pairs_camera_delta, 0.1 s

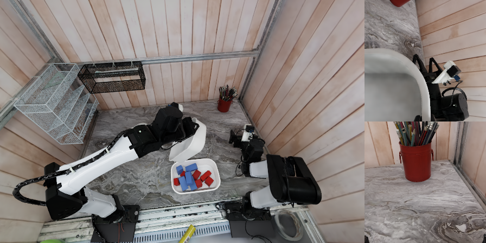R 330 60 812, 4 -65 76, 100 5 -2, 95. L 58 20 593, 69 -15 70, 60 -42 -68, 6. Camera 805, -3 -63 -78

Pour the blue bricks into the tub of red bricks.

R: position x=+0 y=+0 z=+0 | L: position x=+16 y=+3 z=+54 rotation rx=+6.2 ry=-16.3 rz=+16.2 grip=-6
